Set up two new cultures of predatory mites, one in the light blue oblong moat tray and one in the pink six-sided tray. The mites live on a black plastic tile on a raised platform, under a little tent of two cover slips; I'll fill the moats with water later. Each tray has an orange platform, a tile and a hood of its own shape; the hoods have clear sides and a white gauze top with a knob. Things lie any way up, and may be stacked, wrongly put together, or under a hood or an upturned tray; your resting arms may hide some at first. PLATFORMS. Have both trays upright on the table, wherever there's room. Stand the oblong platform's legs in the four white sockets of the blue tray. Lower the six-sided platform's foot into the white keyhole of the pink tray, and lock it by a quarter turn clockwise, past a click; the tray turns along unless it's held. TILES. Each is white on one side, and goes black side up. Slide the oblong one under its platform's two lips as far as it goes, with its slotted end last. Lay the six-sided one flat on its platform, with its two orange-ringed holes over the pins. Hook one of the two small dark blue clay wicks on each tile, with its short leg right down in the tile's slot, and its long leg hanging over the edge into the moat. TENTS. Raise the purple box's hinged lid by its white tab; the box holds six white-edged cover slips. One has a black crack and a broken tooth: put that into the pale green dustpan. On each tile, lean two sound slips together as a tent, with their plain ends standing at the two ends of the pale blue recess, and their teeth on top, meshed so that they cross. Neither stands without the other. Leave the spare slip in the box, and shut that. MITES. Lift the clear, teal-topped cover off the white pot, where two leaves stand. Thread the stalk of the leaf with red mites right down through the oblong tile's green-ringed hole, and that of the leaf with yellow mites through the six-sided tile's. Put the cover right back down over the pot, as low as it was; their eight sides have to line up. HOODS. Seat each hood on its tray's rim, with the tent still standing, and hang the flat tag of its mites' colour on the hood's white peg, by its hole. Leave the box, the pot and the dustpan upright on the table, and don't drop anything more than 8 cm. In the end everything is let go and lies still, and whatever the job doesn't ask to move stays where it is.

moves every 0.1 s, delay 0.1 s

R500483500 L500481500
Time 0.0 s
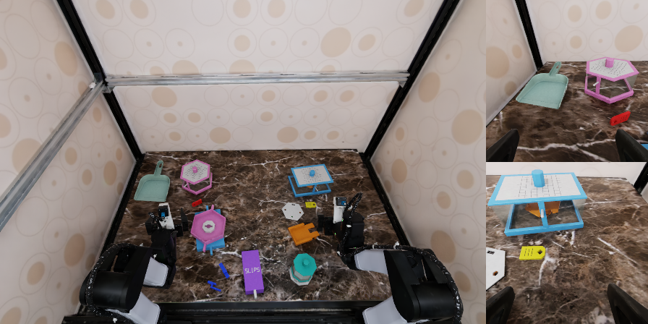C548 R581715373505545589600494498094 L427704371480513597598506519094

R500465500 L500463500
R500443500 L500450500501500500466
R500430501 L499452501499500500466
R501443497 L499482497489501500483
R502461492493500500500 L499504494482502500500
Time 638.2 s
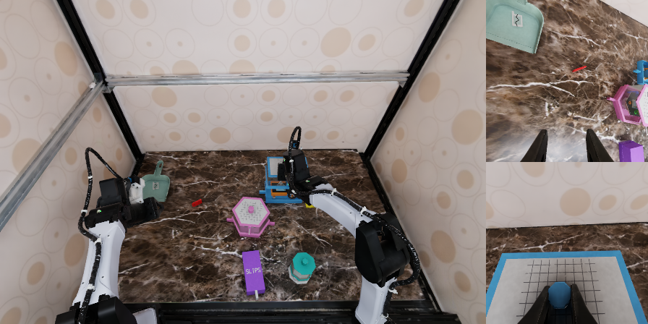C548 R539683408505547588600497496020 L426686360524575562591460513036

R499526500
R499524501
R499520502503500502490
R498519502503500502490
R498512502503500502490
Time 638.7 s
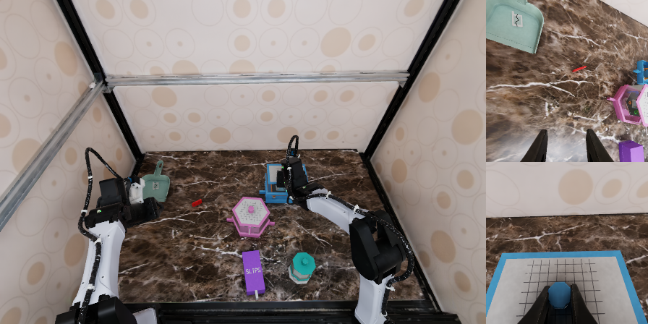C548 R540693408506549587600496496020 L426686360524575562591460513036

R499511502503500502490
R499510502503500502490
R500511501503500502490
R500511501
R500511500
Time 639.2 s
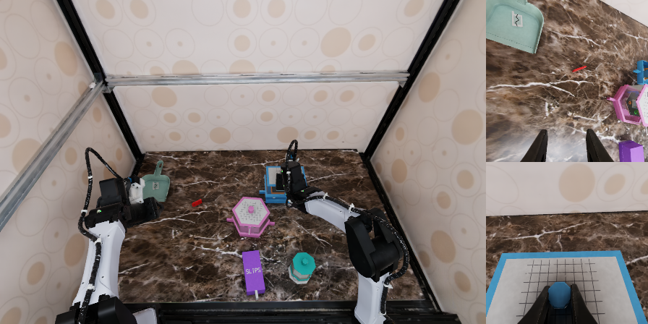C548 R539697408505548588600497496020 L426686360524575562591460513036

R500510501
R500510500
R500512500
R500511500
R500508500
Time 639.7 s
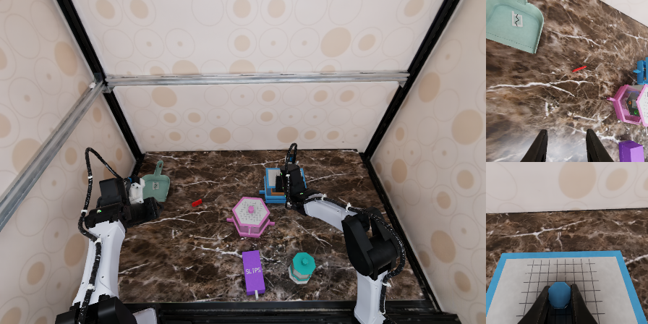C548 R539700408505548588600497496020 L426686360524575562591460513036

R501504500
R501502499
R501503499
R501502499
hold
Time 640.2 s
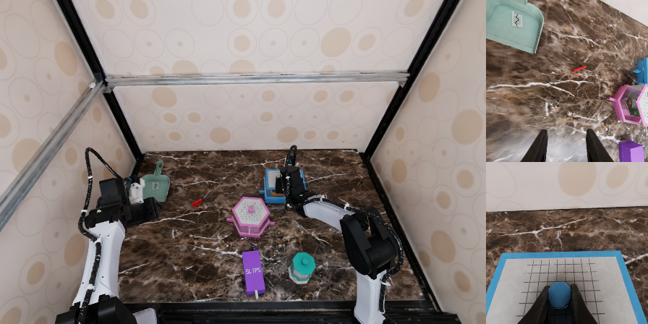C548 R539702408505547588600497496020 L426686360524575562591460513036

R500498501
hold
hold
hold
hold
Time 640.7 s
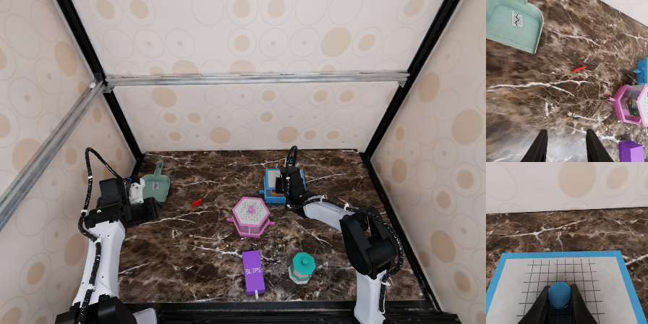C548 R539701408505546589600498496020 L426686360524575562591460513036

R500503500
R500505500
R500507500499499499490
R500509500
R500510500498500499490
R500511500
R500510501
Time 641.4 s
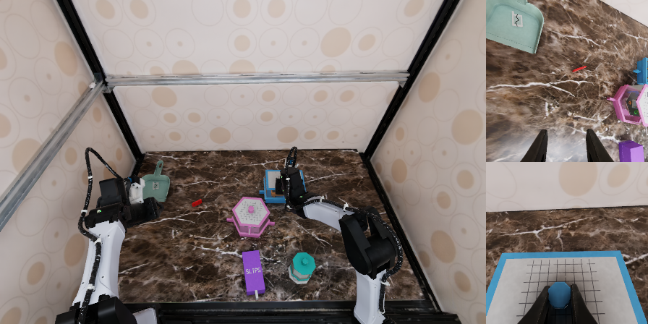C548 R539703408505547588600498496020 L426686360524575562591460513036

R501507500
R501505500
R501504500
R501504500
R501504500
R501504500
R501504500
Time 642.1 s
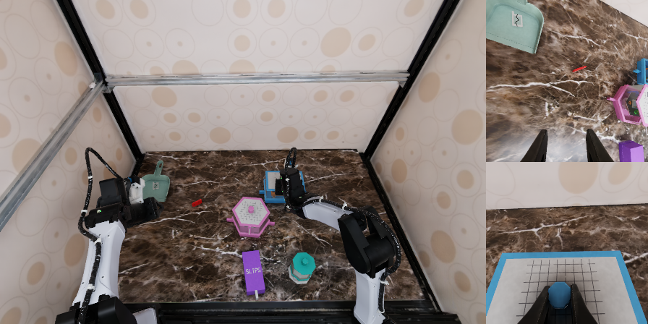C548 R539704408505547588600497496020 L426686360524575562591460513036

R500503500
hold
hold
R501501500499500499517
R501501500499500499517
R501501500499500499515
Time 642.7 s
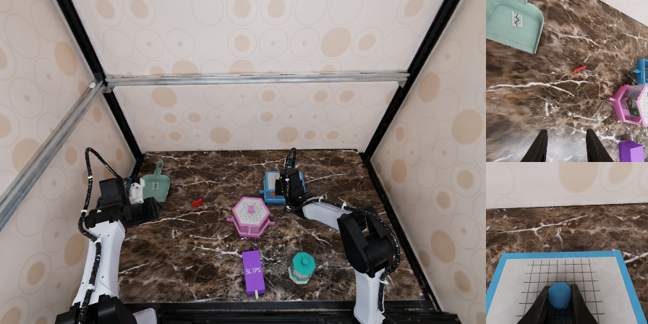C548 R539704409505546589600498496034 L426686360524575562591460513036

R501504498
R501505498497500498500
R501505498497500498500
R501505498497500498500
R502505498
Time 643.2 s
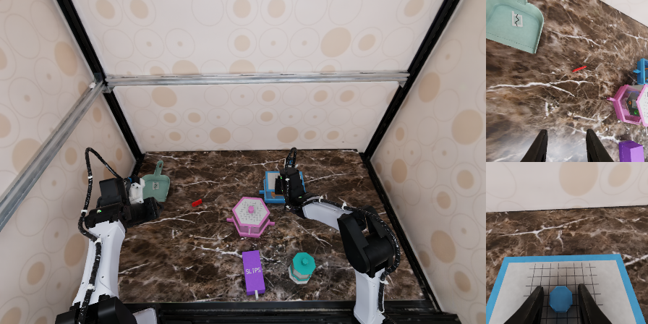C548 R539703409505546589600498496035 L426686360524575562591460513036

R501505498
R501504498
R500503499
hold
hold
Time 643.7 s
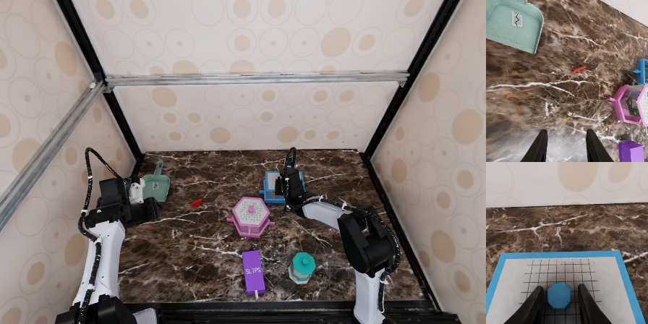C548 R539704408505548588600497496035 L426686360524575562591460513036

hold
R499496501501500501500
R498492501
R499489499
R499486495
R500481486
R501473477
